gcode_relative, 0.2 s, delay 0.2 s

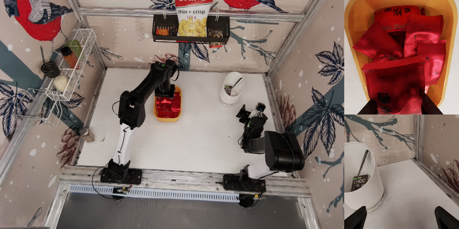R 362 -359 133, 94 -28 -17, -30 -95 -8, 85. L 423 110 121, 9 -4 -100, -5 -100 3, 50. Camera -188 40 974, 51 3 -86, 6 -100 0

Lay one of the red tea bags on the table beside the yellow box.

T2 G91 G1 X0.0 Y0.0 Z0.0 A0.0 B0.0 C0.0 S47.4
